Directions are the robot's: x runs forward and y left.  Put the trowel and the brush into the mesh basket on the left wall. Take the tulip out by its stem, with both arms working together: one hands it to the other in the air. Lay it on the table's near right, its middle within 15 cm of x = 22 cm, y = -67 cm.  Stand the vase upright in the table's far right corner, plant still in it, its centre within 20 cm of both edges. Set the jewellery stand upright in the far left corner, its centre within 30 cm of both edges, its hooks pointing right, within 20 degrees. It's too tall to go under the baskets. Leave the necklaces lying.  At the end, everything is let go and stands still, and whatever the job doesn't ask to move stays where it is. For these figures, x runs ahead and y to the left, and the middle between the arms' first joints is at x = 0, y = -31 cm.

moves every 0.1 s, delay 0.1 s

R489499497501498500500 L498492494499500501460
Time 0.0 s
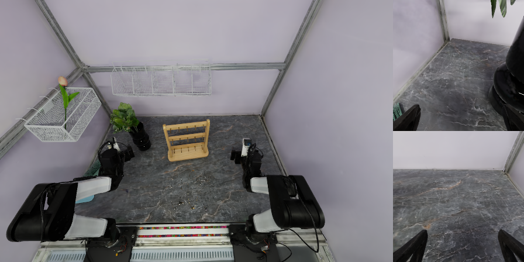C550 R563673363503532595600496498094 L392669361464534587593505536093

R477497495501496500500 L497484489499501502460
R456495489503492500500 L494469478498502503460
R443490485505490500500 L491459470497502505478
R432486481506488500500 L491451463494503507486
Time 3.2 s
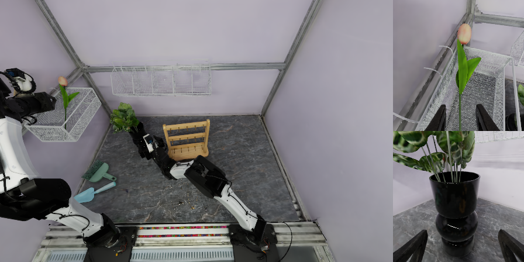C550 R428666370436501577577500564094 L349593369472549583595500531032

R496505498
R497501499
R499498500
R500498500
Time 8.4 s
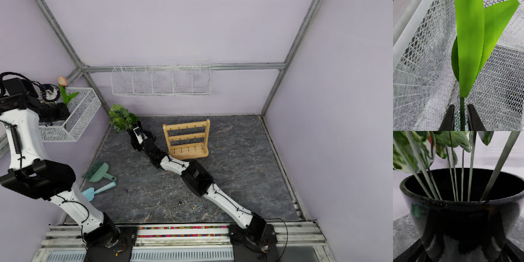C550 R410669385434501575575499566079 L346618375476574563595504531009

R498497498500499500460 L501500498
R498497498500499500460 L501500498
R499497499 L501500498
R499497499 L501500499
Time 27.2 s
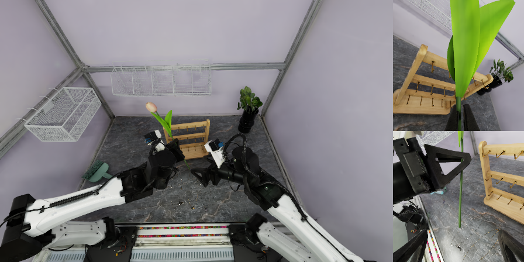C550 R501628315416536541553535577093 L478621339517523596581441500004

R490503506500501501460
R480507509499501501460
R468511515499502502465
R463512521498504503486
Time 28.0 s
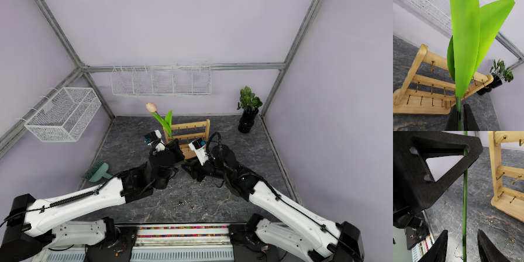C550 R487636320416540537552539576041 L478621339517523596581441500004

R498495507502504503500
R499497505502503502500
R500499504501503501500
R500499504
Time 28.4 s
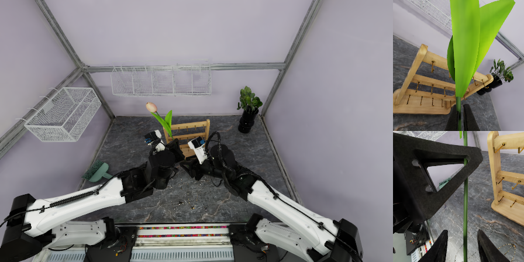C550 R486634321416537539553539575041 L478621339517523596581441500004

R500500503
R500501502
R500502501
R500503500
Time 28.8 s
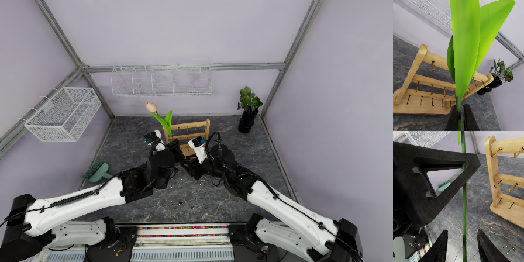C550 R485633322416536542554539575041 L478621339517523596581441500004

R500503499
R500504499
R500503499
R501503499
R501503499
R501503499
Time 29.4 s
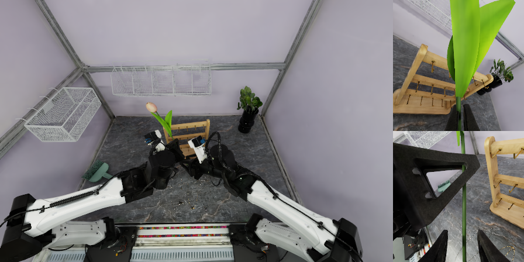C550 R485633322416536542554539575041 L478621339517523596581441500004

R501502500
hold
hold
hold
R501501500500500500460
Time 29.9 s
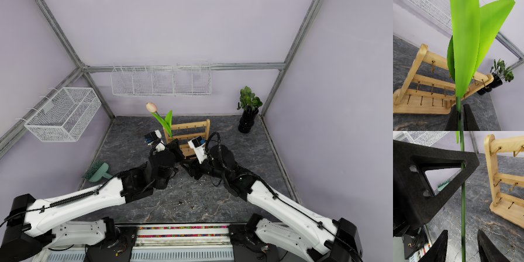C550 R485634322417536542554539574041 L478621339517523596581441500004

R500501500500500500460
R500500500500500500482
hold
hold
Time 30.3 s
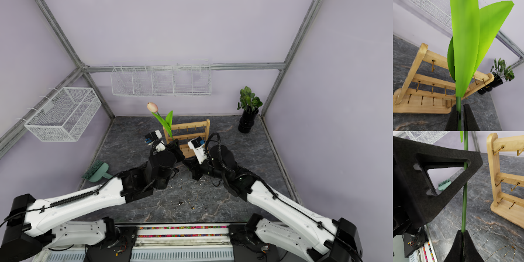C550 R485634321416536541553539576005 L478622339517523596581442500004

hold
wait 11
L499498500
hold
hold
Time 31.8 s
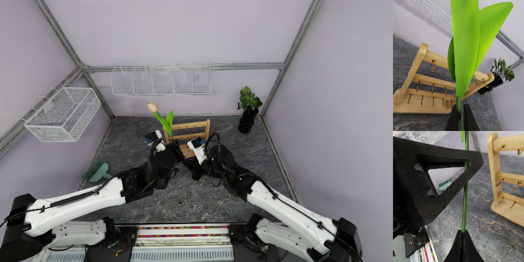C550 R485634321416536540553539575005 L478622339517523596581442500004

hold
L499498500500500499540
L499498500500500499540
L499499500500500499530
R498499497502496500497
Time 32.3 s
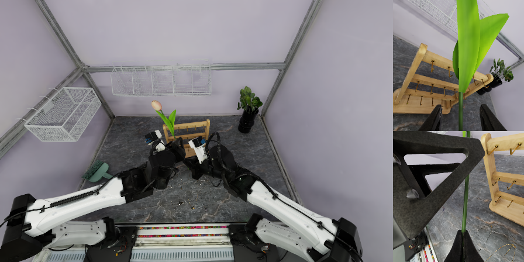C550 R486634322418537543556541572004 L478621339517523596581441499043

R497499496503495500497
R498499496503495500497
R497498495503495500497
R497499496502496500497
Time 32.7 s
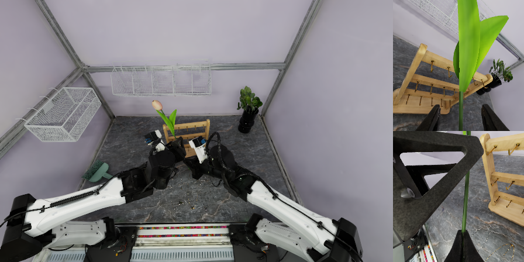C550 R486634323418537543556540573004 L479621339517523596580440500046

R498499497501497500497
R499499498
L498498488
L496496478
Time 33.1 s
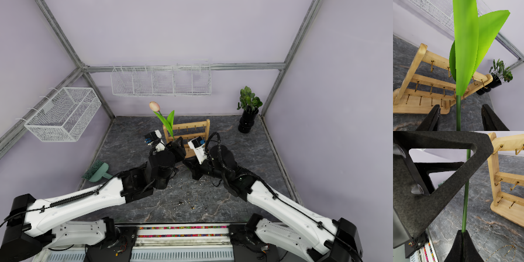C550 R485634322416536541553539575004 L478621339517523596580440500046

R511502500500504500497 L491495470
R523504500499507499497 L485495470499498501500
R544510499499513498497 L471505478496495504500
R560517497498518496497 L460515486494493506500
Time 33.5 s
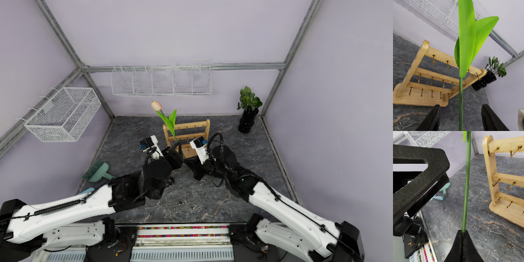C550 R488633322417535543555539574004 L477618330520522595579439498046

R575526495496525495497 L444530496490490508500
R583533495494529494497 L433541503487488510500
R588542495492533492497 L426549509484485511500
R588548495489535490497 L427554509481485512500
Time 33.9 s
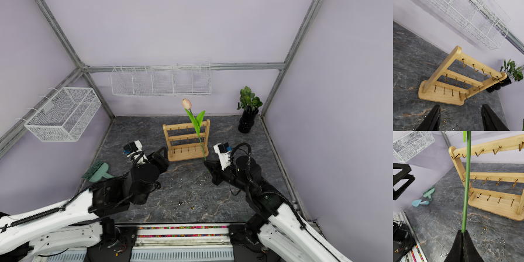C550 R511635321429533563571537560004 L459624328509531595581443511046

R582560493482534486497 L429557508478485511500
R577569492475532484497 L430559507477484510500
R570578488468529482497 L431559504475482508500
R566579483465526481497 L433558502475481506500
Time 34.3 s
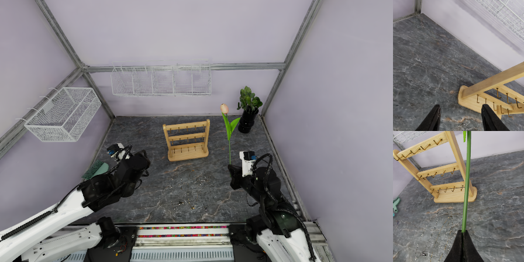C550 R537646321460545580590534527004 L434639332485547587581455539046

R561576477463523482497 L433557500474480505500
R560575475462522482497 L434558499473479504500
R557573471462520484497 L434558497473479502500
R554569469464519485497 L434556496473480500500
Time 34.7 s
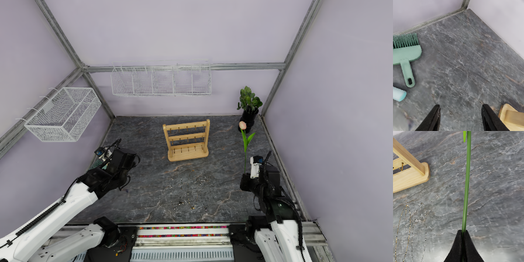C550 R557666318490574566597522491004 L409655333460564565567471569046

R545561470471515488497 L437552494475481498500
R537554473476511490497 L442548495477483497500
R524543481485507492497 L453540496482487496500
R515534489492503494497 L460532499486490496500
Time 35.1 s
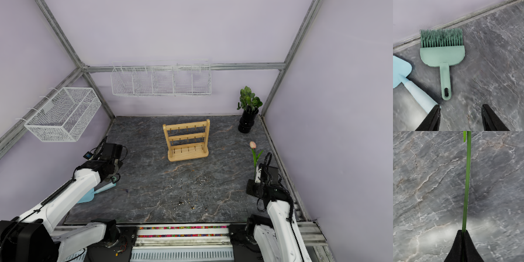C550 R570685311506592540595507470004 L387672330448578534545492589046

R509526495497501495497 L471521503492493497500
R506522497499501497497 L479514505495496497500
R505516497498501497497 L489505508498499498500
R504510495498501498497 L494501508
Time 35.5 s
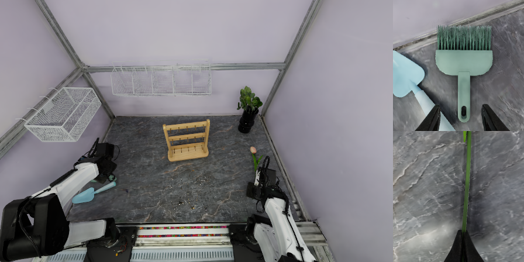C550 R572693310509593537595503469004 L377680328447583519535500594046

R503506495498501498497 L498499508
R502506493497502498497 L498499506
R501506491496502499497 L498500505
R501507490496502499497 L498500505
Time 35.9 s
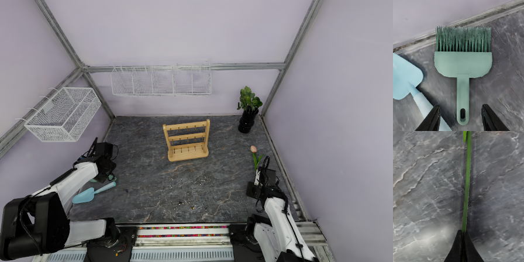C550 R573693311510592538595502469004 L377680329448583520535500594046

R501507490496502499497 L498500504
R500506491497501500497 L499500502
R500502494
R500500497
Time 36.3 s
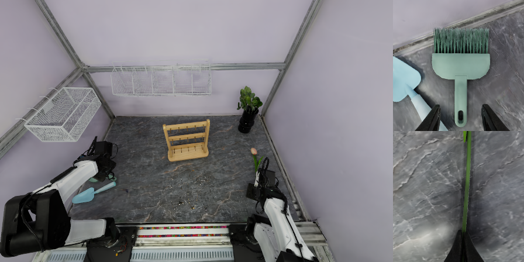C550 R573695309511593536595501468004 L376680330448583520536500593046

hold
hold
hold
hold
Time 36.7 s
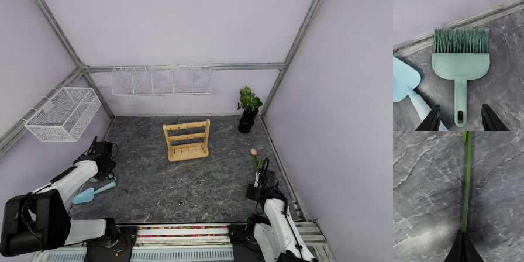C550 R573695308511593535595501468004 L376680330448583520536500593046

hold
R500500501500500500537 L496511501
R499500501500500500537 L493522502
R499499501500500500526 L490535503500501500500
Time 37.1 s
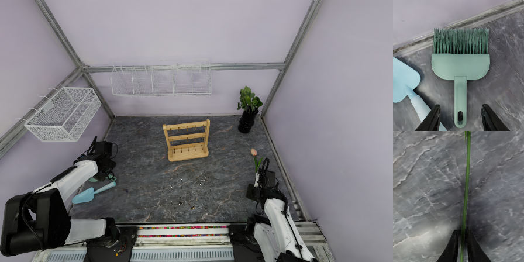C550 R573695308511593535595501468027 L375680331448583520535500593046

L489545503
R500492500 L491539504
R499485498 L492529508502503501500
R499469496 L496513508504503501500
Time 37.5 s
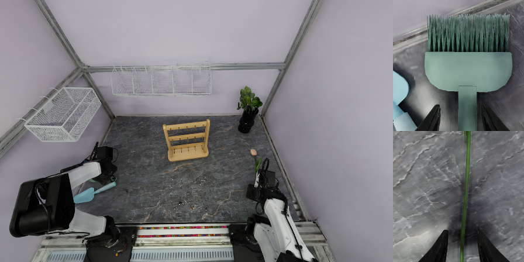C550 R573695308511593535595501468040 L372692330449584516535503594046

R498454495 L498506506504502501500
R497449492 L500503501
R496453487 L501504498
R495467484495500501500 L502504496
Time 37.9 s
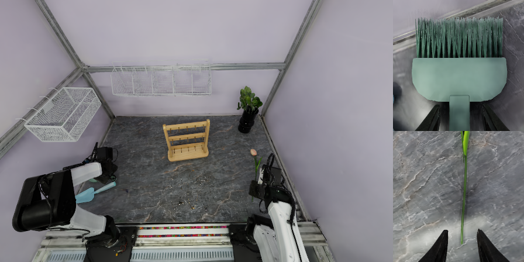C550 R573681309512591540594501467040 L371694333448583521537500593046

R495476485495499501500 L502505495
R496488488495499501500 L502504496
R497493492497499500500 L501502498
R498496496
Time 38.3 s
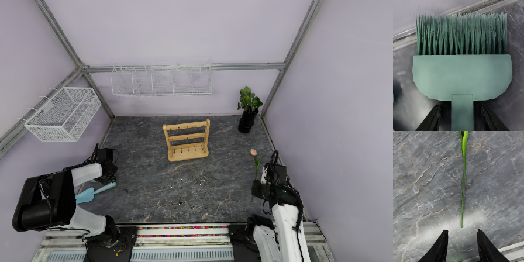C550 R572674305512592537594501467040 L371696332449583520537500593046

R499495499
R500495501
R500494502
R500494503
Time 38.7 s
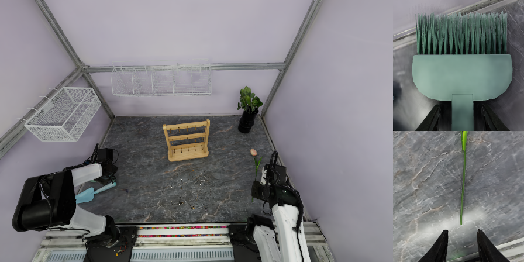C550 R572674304511593535594501467040 L371696332449583520537500593046

R500495503
R500498501
hold
hold
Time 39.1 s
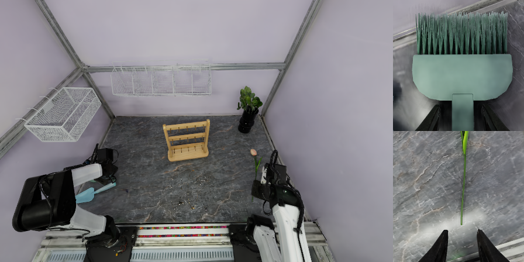C550 R572672305512592536595501468040 L371696332449583520537500593046

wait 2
L500499500500500500460
L500499500500500500460
L500499500500500500474
L500499500500500500479
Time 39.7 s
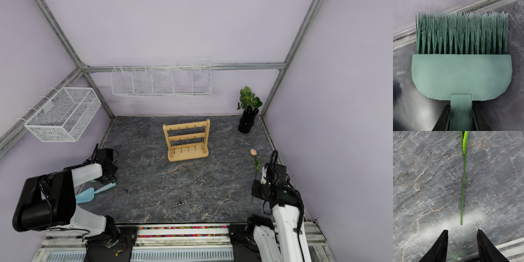C550 R572672305512592537595501468040 L371696332449583520537500593022

L500499500500500500479
L500499500500500500479
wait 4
L502489500
L505479500
L510464507501504502490
L514454516502507503490
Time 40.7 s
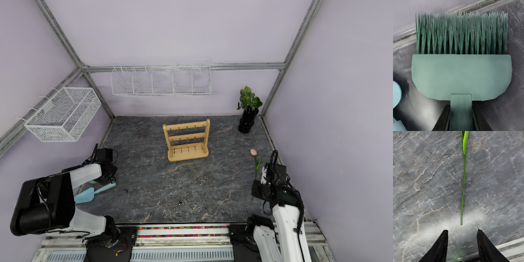C550 R572672305512592537595501468040 L372693331449584519538502593022

L523443522500516507490
L530437521497524511490
L535434518495531515490
L536433515494534518490
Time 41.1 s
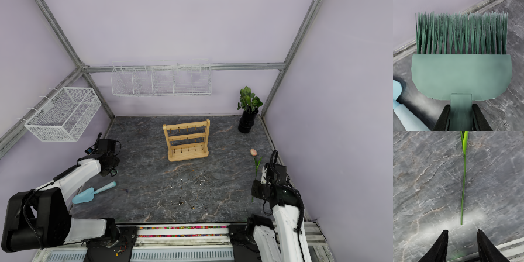C550 R572672305512592537595501468040 L380679338450582530551500586022

L534433513493535520490
L533433513493535521490
L529427514495535522490
L525422514497534523490
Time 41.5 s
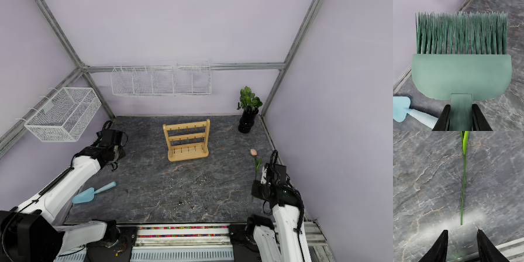C550 R572672305512592537595501468040 L395655345455575549582513556022

L512415515501528522490
L501410515504523521490
L487409515507517518490
L478410515508513515490
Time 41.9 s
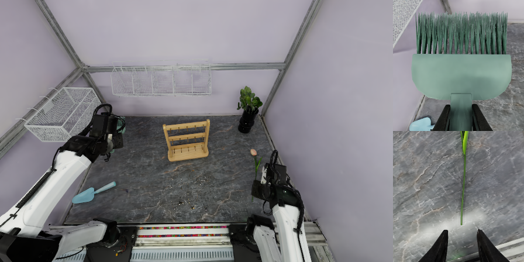C550 R572672305512592537595501468040 L401629350459565564591527530022

L466416516508509511490
L462423519508507508490
L454434522507507506490
L450441524507507504490
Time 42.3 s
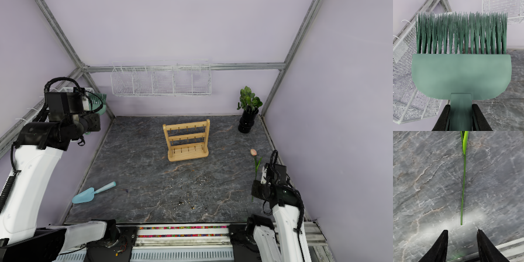C550 R572672305512592537595501468040 L391602353457553573590533529022

L445450525507509502490
L444457527507511500490
L449477528504513498490
L456492530502515497490
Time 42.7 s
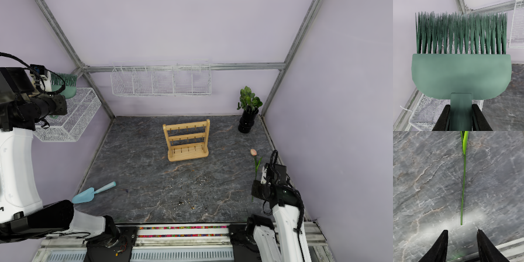C550 R572672305512592537595501468040 L366582358455546576588533533022

L469517530496517493490
L477530529493517491490
L488547528489516488490
L495557525486515487490
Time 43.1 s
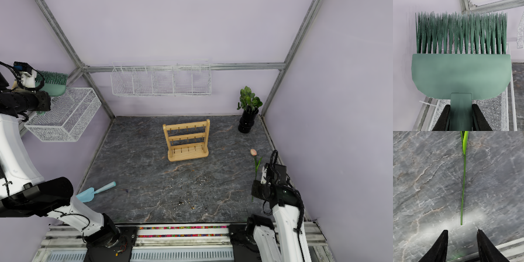C550 R572672305512592537595501468040 L353588364465553577593529522022

L501556521485513487490
L503550518487511488490
L503543515490508489490
L503540512491506490490
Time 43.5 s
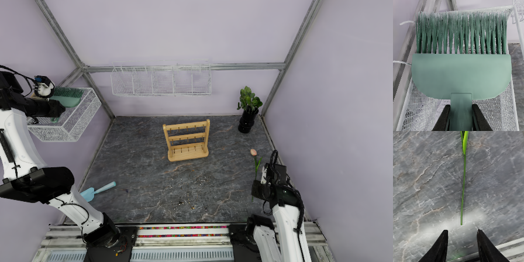C550 R572672305512592537595501468040 L352604369480569570598520509022

L501538513492503490490
L499540514492502490490
L498535513495501492490
L499526512498501494490
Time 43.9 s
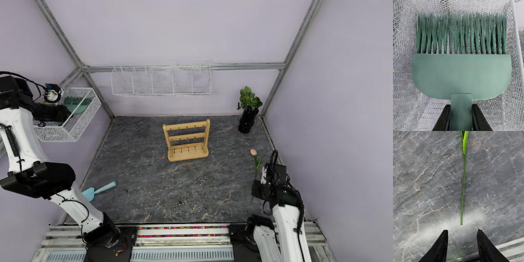C550 R572672305512592537595501468040 L353615370488577562599512504022

L500515511501501496490
L499501512506501499490
L499494512507501500490
L499494509506501500490
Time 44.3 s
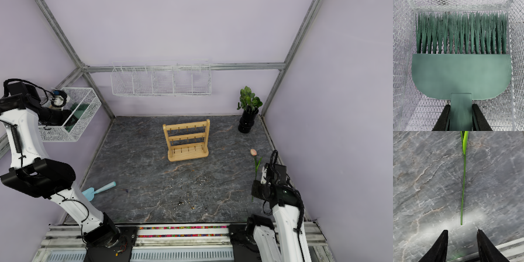C550 R572672305512592537595501468040 L353624370493582557600507503022

L499494509505501500490
L499494509505501500490
L499494509505501500490
L499494509505501500490
L499494508505501500490
L499495506504500500490
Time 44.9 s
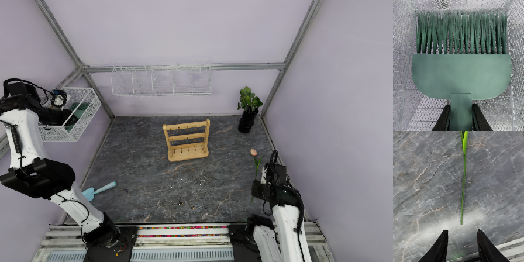C550 R572672305512592536595501468040 L353624371493581558600507503022

L499497504
L499499502
hold
hold
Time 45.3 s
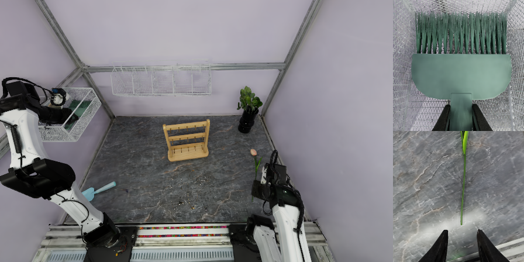C550 R572672305512592536595501468040 L353622373493579561600507502022

hold
hold
hold
hold
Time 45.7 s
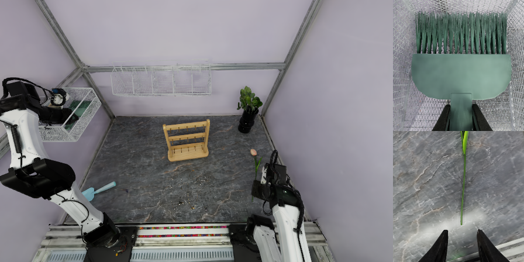C550 R572672305512592536595501468040 L353623373493579561600507503022

hold
L500500499500500500515
L500500499500500500515
L500499499500500500514
L500498499
L500498499
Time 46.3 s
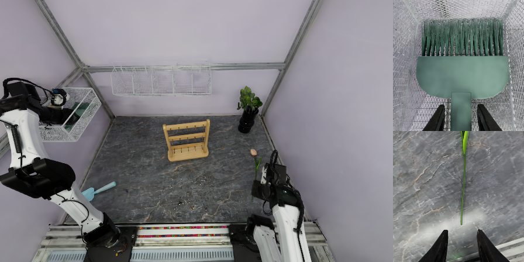C550 R572672305512592536595501468040 L353623373493579561600506503036

L500498499
L500498499
L501498499
L501490492
L502482486
L498471488505498502500
L495467493509497503500
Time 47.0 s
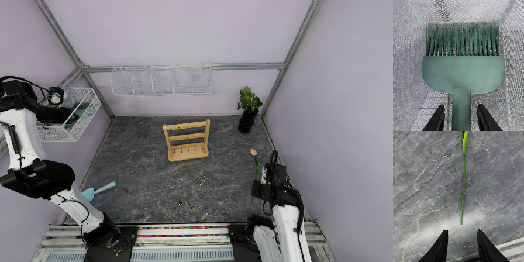C550 R572672305512592536595501468040 L353619372492578562600507504036

L495461496513493503500
L495450498517489503500
L506443494519484502500
L516443488518480500500
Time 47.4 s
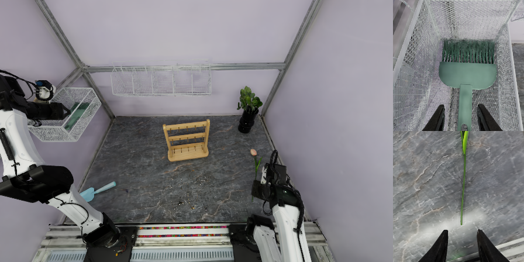C550 R572672305512592536595501468040 L352607369486570570599508511036

L537454478514474495500
L553465473511471491500
L558487468507468487500
L552503465505464485500
